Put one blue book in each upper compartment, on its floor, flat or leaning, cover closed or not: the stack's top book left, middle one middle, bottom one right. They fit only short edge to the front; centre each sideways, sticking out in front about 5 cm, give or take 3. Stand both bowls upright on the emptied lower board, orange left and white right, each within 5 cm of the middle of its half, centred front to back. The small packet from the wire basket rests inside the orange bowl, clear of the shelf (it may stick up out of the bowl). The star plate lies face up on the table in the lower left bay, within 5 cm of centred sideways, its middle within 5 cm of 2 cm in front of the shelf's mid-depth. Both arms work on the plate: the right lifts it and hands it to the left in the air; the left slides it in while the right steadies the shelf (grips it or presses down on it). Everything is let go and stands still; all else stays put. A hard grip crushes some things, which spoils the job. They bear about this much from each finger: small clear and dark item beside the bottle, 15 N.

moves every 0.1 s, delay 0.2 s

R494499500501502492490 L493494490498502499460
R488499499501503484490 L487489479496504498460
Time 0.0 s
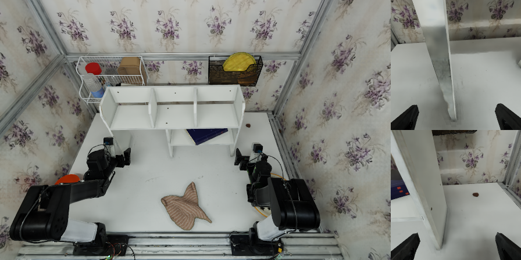C549 R563687380498516599600505501090 L410690384505533594600502494090

R483499499501503480495 L477478480497504499473
R485499498501503480500 L477474485498505500493
R489499498501504481500 L478478492497505500500
R494499499501504485500 L486483497497506500500
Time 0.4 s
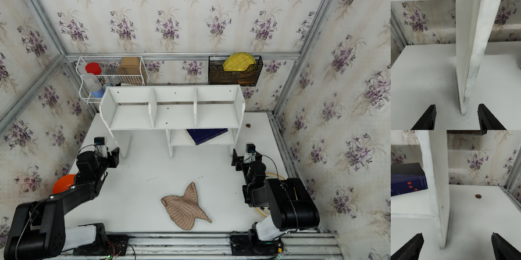C549 R557687380498516599600494503080 L403684380503532595600500496046

R492499499501503484500 L488479508498505500500
R490499499501502483500 L489475517498505500500
R485498499501501482500 L484470525499504500500
R484497500502501481500 L484473530
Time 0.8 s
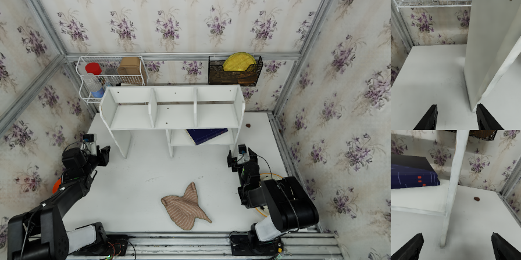C549 R553687379501516599598478503080 L396678380505535594600499495044

R484496501502501480500 L487478532497502500500
R485495502502502480500 L491482534496501500500
R484491503504502481500 L493480536497500500500
R484492504504502481500 L494479537
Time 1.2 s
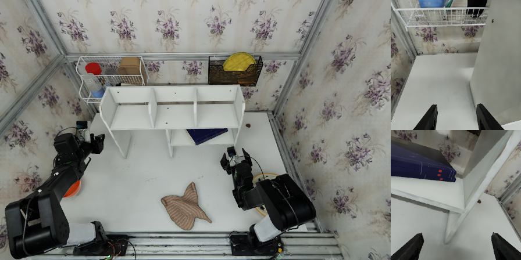C549 R547688378501517598593463506080 L390670389505535594600499495044

R484493503503502481500 L496480538
R484491503503502482500 L498480539
R484489503504502482500 L499479539
R484493503503502482500 L500479539
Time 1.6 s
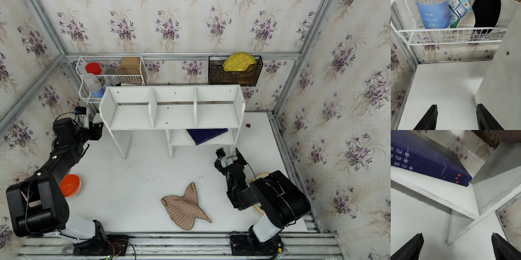C549 R539688378502516599583445508080 L387662403505536593600500494044

R490496502502502486500 L501485528
R489495502502502486500 L503487528498498499500
R486493502502501484500 L504488531497497499500
R481493502502500483500 L504485537498498499500
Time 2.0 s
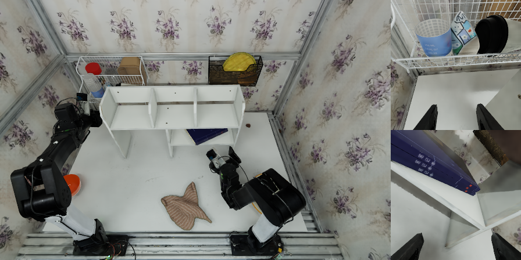C549 R534688378502515599574433509080 L387656414505535593600500494044

R480496502501501482500 L506483538
R481498502501501481500 L506483536499498499500
R482498501501502481500 L508483534
R480497501501501478500 L506490522
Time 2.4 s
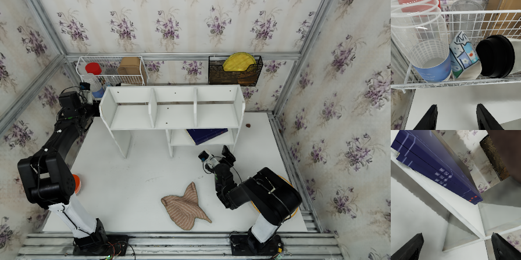C549 R528687378502513599561421509080 L388650426504535593600500495044

R476497500501501476500 L504498510
R472497501501500474500 L501505502
R471498500501500473500 L501504502
R481498501501501480500 L501502502
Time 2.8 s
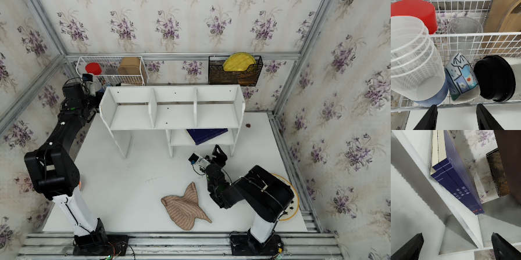C549 R520686378503512599544411510080 L390646432504535593600500496044

R484498501501502480500 L501501503
R485498501501502481500 L501500503
R483498500500501482500 L502499502
R484498500500501484500 L502499501
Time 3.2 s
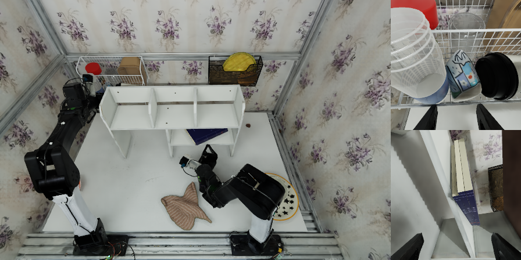C549 R512686378503511599524403510080 L389647432503537593600500497044

R488498500500501486500 L501498500
R489500501500501488500 L500498500
R490500501500501490500
R490499501501501491500
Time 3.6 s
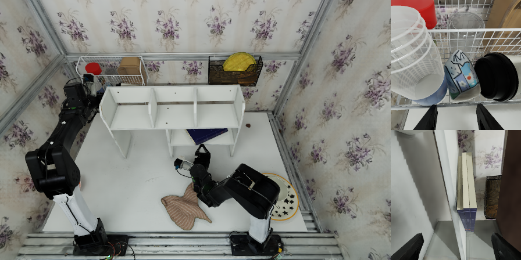C549 R507686377503511599510401510080 L390647433503537593600499497044

R490499500501501492500
R490498500501501492500
R493498501501501495500
R495497501501501497500
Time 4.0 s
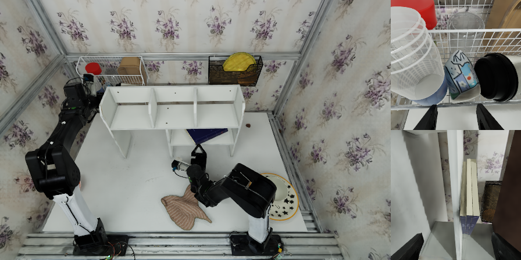C549 R504686377504511599501401511080 L390647433503537593600499497044

R498499501
R498499501
R498499501
R498499501
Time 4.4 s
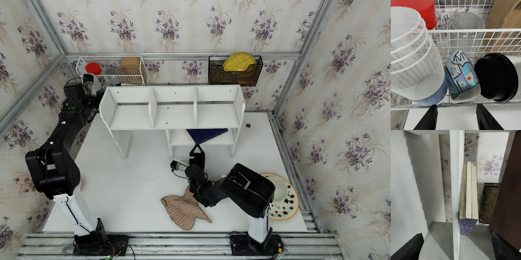C549 R503686377504510599498401510080 L390647433503537593600499497044

R498498501
R498498500
hold
hold
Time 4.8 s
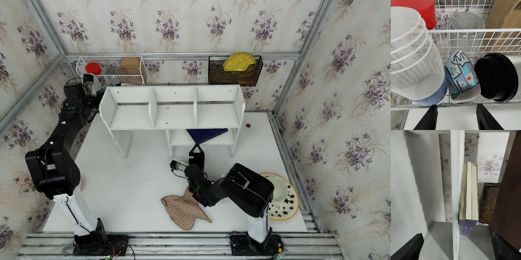C549 R503686378504510599498401510080 L390647433503537593600499497044

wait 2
L502499504501502500500
L504498508501504500500
L506499512501506500500
L508504514500508500500
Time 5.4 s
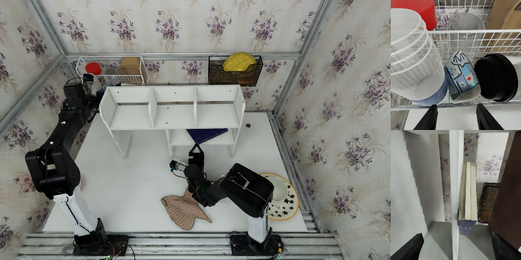C549 R503685377505510599498400510080 L390647433503537593600499497044

L507508509498507500500
L506510504497505500500
L505512507497504500500
L505513513498503500500
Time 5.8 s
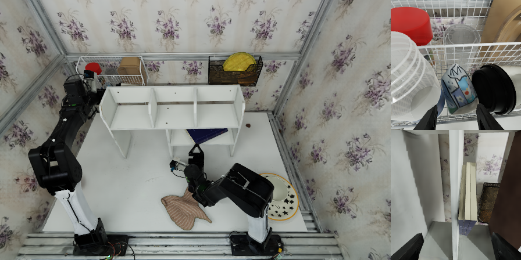C549 R503685377505510599498400510080 L391645437507534594600499492044

L505515518498503500500
L506517517497502500500
L507516514497502500500
L507512508497502501500
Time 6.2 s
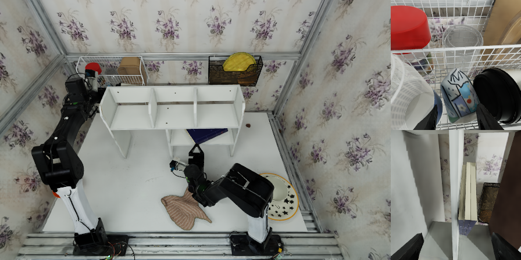C549 R503685377505510599498400510080 L391646441508534594600499492044

L506511507497502501500
L504513508497501500500
L504515509
L505517510497501500500
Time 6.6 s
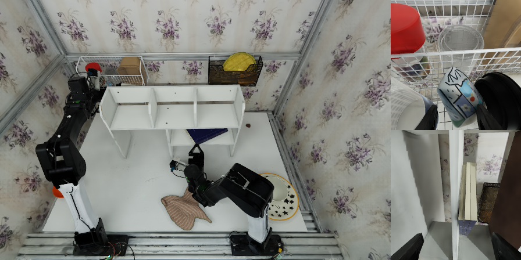C549 R503685377505510599498400510080 L392646444509534594600499491044

L504518511497501500500
L503519509497501500500
L501521507496500501500
L498523505496499501500
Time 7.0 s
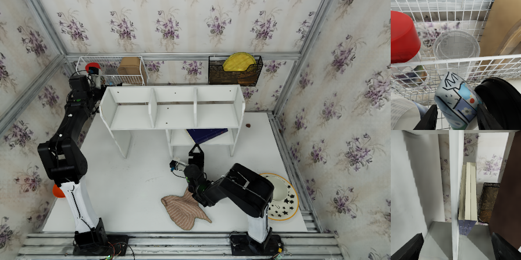C549 R503685377505510599498400510080 L394645446511532594599499488044

L497522505496499501500
L496522505496499501500
L496522505496498501500
L496522504496498501500
L495521503495498501500
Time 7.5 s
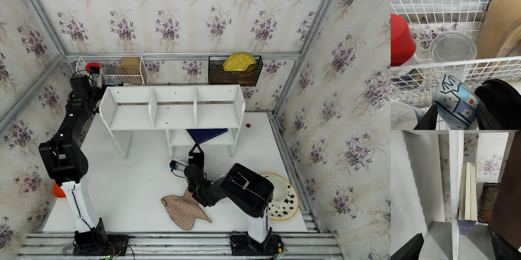C549 R503685377505510599498400510080 L394645446512532594599499487044

L495520502495498501500
L493518500495497500500
L492518500495497500500
L492518500495497500500
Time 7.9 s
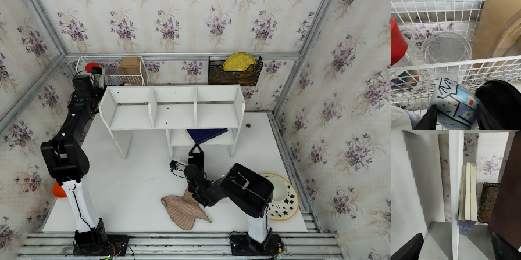C549 R503685377505510599498400510080 L396646447514532594599499486044

L492518500495497500500
L492517500495497500500
L493517500495497500500
L492517500495497500500
L492517500495497500500
L492517500495497500500
L492518500495497500500
L492510496495497500500
L492502493495497500500
L491501485495497500500
L491499480496497500500
L491498476496498500500
L491497478496498500500
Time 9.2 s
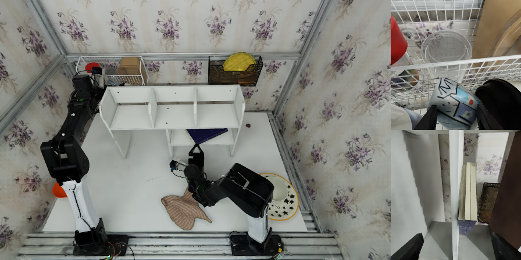C549 R503685377505510599498400510080 L396646447513533594599499486044

L493491479
L496485478
L497479477
L497472476503500500500
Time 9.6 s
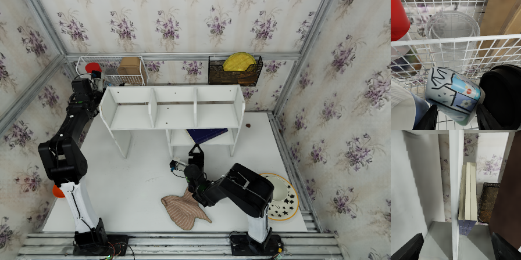C549 R503685377505510599498400510080 L394650444512537592599499488044

L498467476504500500500
L500467476505501500500
L502466479505501500500
L504467483505502500500
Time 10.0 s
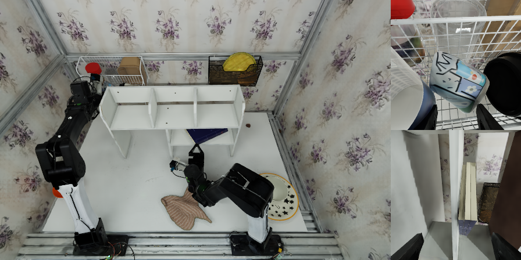C549 R503685377505510599498400510080 L392653441510540591599499490044

L504467486506502500500
L504467486506502500500
L504467486506502500500
L504467486506502500500
L503467488506501500500
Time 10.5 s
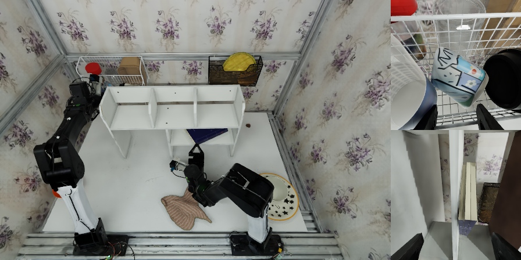C549 R503685377505510599498400510080 L392653439509541591600499490044

L503472491505501500500
L503483495503502499500
L503496499
L501505501
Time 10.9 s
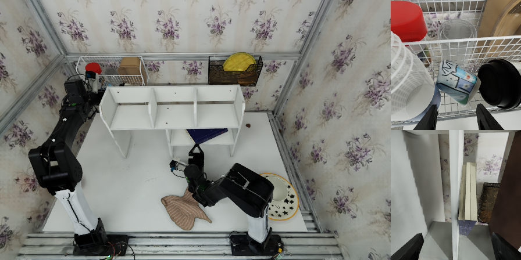C549 R503685377505510599498400510080 L392646436509536593600500490044

L500505502
L500505502
L500505502
L499504502
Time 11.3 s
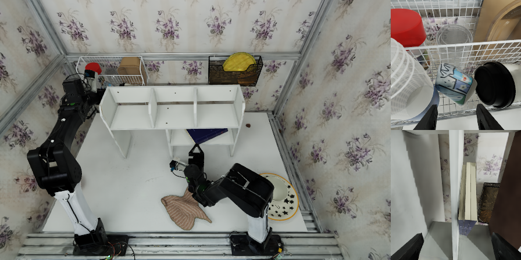C549 R503685377505510599498400510080 L393644435511535593599500488044

L499504502
L499504502
L499504502
L500503502
L500505503499499500460
L501506504500499500460
L503508505499504500477
L504508505499507501500
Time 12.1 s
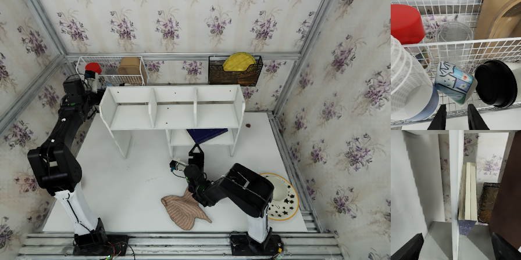C549 R503685377505510599498400510080 L393645436511536593599499488012

L505508505499510501500
L505507503499511502500
L506504502500512502500
L508504502500513502500
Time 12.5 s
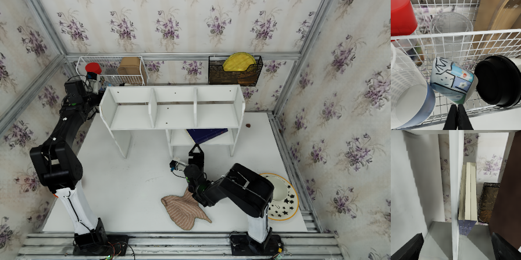C549 R503685377505510599498400510080 L393649437516538591599498484000

L508503502500512502500
L506502501500509502500
L505501500500505502500
L504499499500503502500
